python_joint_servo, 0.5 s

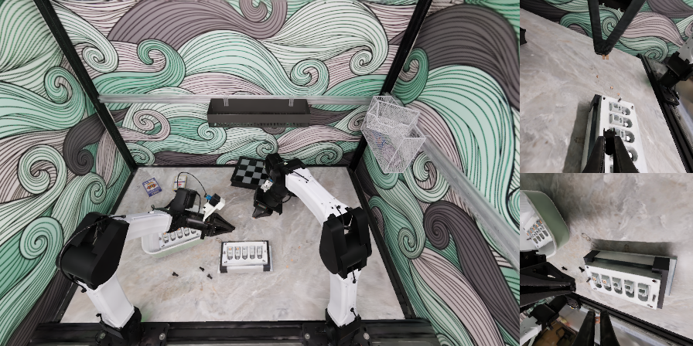R joints 25 111 101 -71 -31 34, 327 -59 179, -9 52 -85, -15 -85 -50, 6. L joints -18 103 54 -2 68 25, 298 35 135, -8 -95 -29, -92 -4 38, 8. Camera -123 -65 854, 69 -1 -72, 0 -100 1
right.servo_j([0.430, 1.937, 1.767, -1.247, -0.534, 0.600])
right.gripper.move(0.006)
left.servo_j([-0.323, 1.791, 0.936, -0.036, 1.183, 0.437])
left.gripper.move(0.008)

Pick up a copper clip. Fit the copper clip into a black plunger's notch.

right.servo_j([0.458, 1.973, 1.772, -1.174, -0.608, 0.725])
right.gripper.move(0.000)
left.servo_j([-0.363, 1.852, 0.950, 0.278, 1.208, 0.169])
left.gripper.move(0.000)
